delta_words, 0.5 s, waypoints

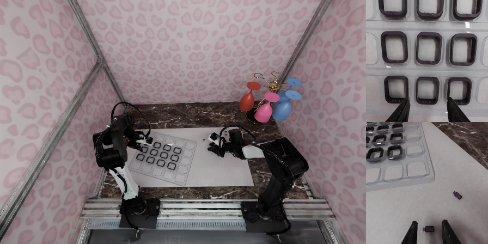R 126 847 446, -76 55 34, 42 3 91, 32. L -294 830 452, 27 96 -9, -27 -2 -96, 48. Camera 887, -4 79 61, 100 5 0

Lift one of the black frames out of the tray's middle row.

R left 1 down 13 tipaway 1 close 2 L left 5 down 14 away 7 tipaway 5 cw 1 tipleft 10 open 1
